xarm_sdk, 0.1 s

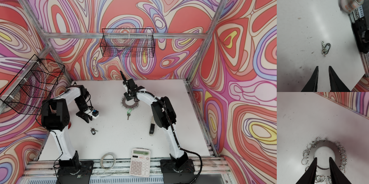R 492 1 78, 50 31 -81, 53 -85 0, 28. L 281 273 73, -43 -19 -88, -84 45 31, 25. Camera -121 -65 873, 63 -1 -77, -2 -100 0
right.set_servo_cartesian([491.9, 0.5, 78.2, -179.9, -35.9, 31.7])
right.set_gripper_position(273)
left.set_servo_cartesian([281.2, 272.9, 72.9, 160.5, -20.8, -111.2])
left.set_gripper_position(236)

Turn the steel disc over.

right.set_servo_cartesian([492.0, 0.4, 78.2, -179.9, -35.9, 31.7])
right.set_gripper_position(270)
left.set_servo_cartesian([276.3, 272.7, 75.7, 159.3, -21.0, -110.7])
left.set_gripper_position(226)
